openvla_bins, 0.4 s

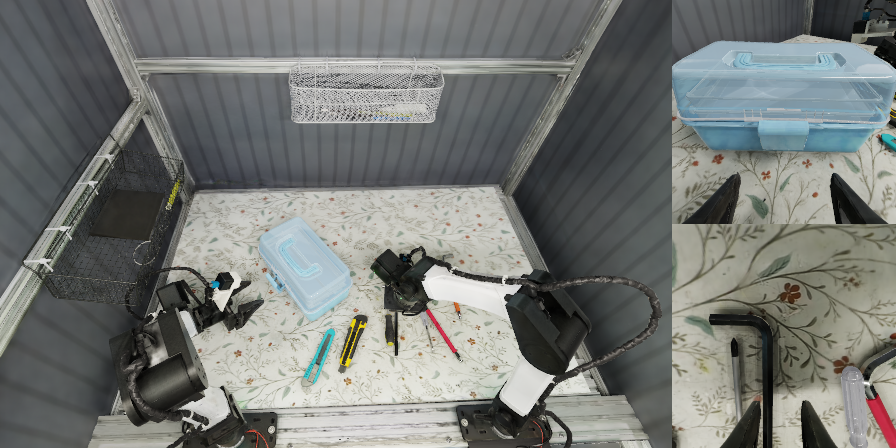R 179 216 913, 7 38 92, 99 5 -9, 26. L -218 181 863, 75 -30 58, 63 59 -50, 63. Camera 879, 1 -63 -77

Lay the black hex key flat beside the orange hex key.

128 128 129 128 128 129 74 128 128 128 128 128 128 179
